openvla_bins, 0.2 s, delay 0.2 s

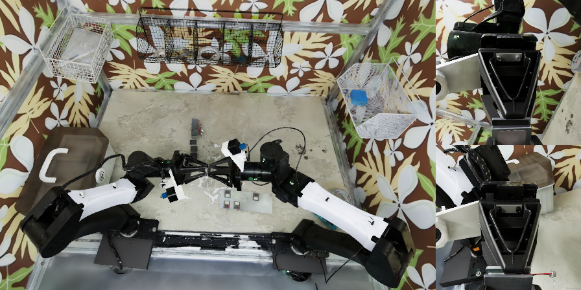R -14 76 714, -98 -1 21, 15 -68 72, 28. L -42 72 720, 99 -1 -17, 12 74 66, 22. Camera 926, 2 -52 -85

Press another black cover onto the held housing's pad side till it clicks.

124 127 127 128 128 128 42 128 128 128 128 128 128 25
